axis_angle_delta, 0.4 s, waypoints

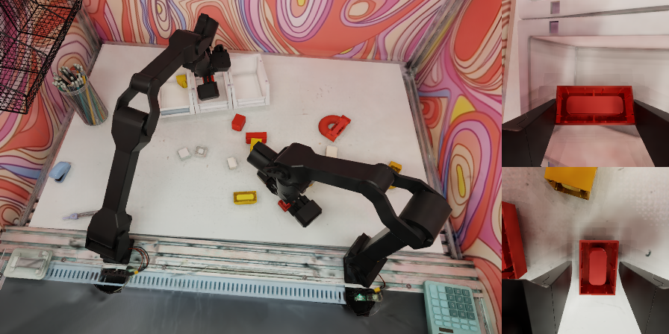R 166 -122 26, 9 -11 -99, -73 -68 1, 42. L 564 151 61, 45 -3 -89, -86 -28 -42, 59. Camera -159 -29 811, 47 2 -88, 8 -100 2

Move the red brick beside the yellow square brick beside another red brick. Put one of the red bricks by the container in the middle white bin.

right position: 0.0 0.0 0.0; rotation: -0.41 0.45 0.79 0.1; gripper: 4.3
left position: 0.0 0.0 -1.9; rotation: 0.35 0.94 0.01 2.0; gripper: 7.4
